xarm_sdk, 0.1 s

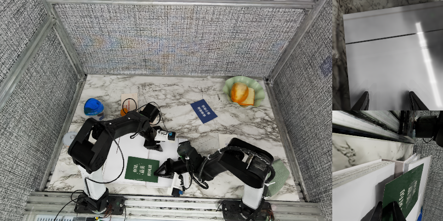R 132 72 39, -16 89 -43, -4 43 90, 13. L 270 61 38, -9 -49 -87, -99 16 1, 49. Camera -132 24 933, 56 2 -83, 4 -100 0
right.set_servo_cartesian([131.8, 72.0, 39.3, 115.4, -1.9, -170.5])
right.set_gripper_position(116)
left.set_servo_cartesian([270.1, 60.7, 37.9, 179.6, -29.9, -99.2])
left.set_gripper_position(452)

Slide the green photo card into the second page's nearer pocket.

right.set_servo_cartesian([135.8, 73.2, 42.4, 115.1, -0.7, -171.0])
right.set_gripper_position(119)
left.set_servo_cartesian([268.3, 66.3, 31.2, 179.3, -27.8, -99.0])
left.set_gripper_position(462)
